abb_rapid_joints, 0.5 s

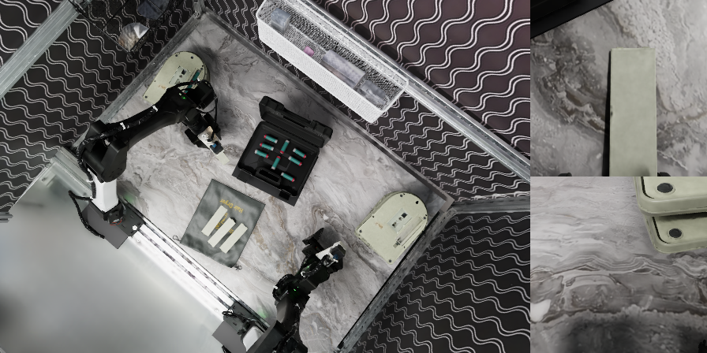R joints -2 97 22 46 2 8, 384 -323 35, 87 -7 -50, -14 -99 -10, 93. L joints -4 123 90 -58 27 99, 394 201 35, -4 -44 -90, -98 20 -5, 46. Camera 309 -103 1096, 10 8 -99, 64 -77 0
T_ROB_R: MoveAbsJ [-2.2,97.2,21.9,45.9,2.3,8.1], vmax, fine, tool0;
T_ROB_R: g_MoveTo 93.2;
T_ROB_L: MoveAbsJ [-4.4,123.0,90.2,-57.7,27.0,98.6], vmax, fine, tool0;
T_ROB_L: g_MoveTo 45.7;

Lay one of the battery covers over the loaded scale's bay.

T_ROB_L: MoveAbsJ [-5.3,124.2,88.3,-56.7,27.0,97.4], vmax, fine, tool0;
T_ROB_L: g_MoveTo 46.4;
